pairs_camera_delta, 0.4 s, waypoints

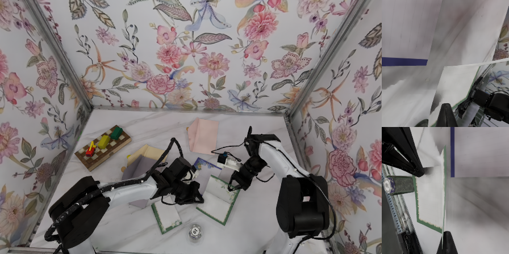R 155 237 782, -52 73 44, 42 -23 88, 0. L 40 288 789, 71 53 45, 69 -41 -60, 0. Camera 861, 1 -62 -78

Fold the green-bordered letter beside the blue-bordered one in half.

R: position x=+51 y=+23 z=-13 rotation rx=+0.1 ry=+7.3 rz=+9.1 grip=-1 | L: position x=+40 y=-9 z=-22 rotation rx=+1.7 ry=+3.9 rz=-1.8
